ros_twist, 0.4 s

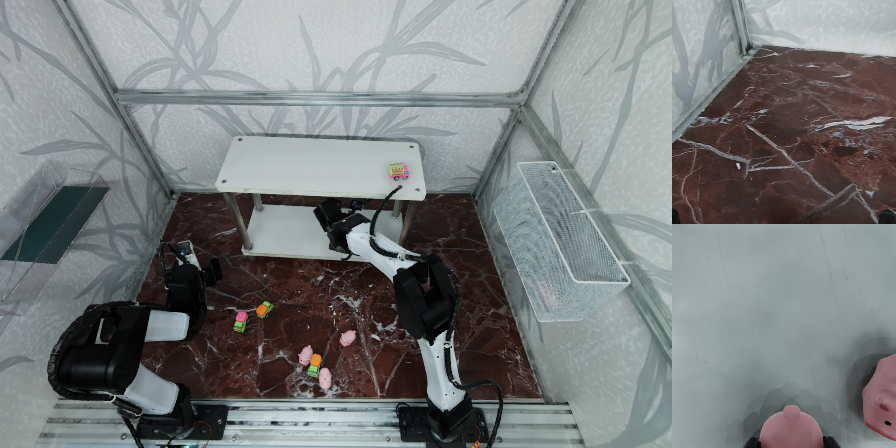R 451 -104 98, 51 -21 -83, -28 -96 7, 26. L 385 355 98, 89 34 -30, 34 -94 -6, 91. Camera -110 -52 894, 62 0 -78, 1 -100 0

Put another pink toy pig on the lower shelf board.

right_twist: {linear: {x: -0.005, y: -0.007, z: -0.012}, angular: {x: -0.01, y: 0.02, z: 0.00}}
right_gripper: {position: 0.021}
left_twist: {linear: {x: 0.000, y: 0.000, z: 0.000}, angular: {x: 0.00, y: 0.00, z: 0.00}}
left_gripper: {position: 0.091}
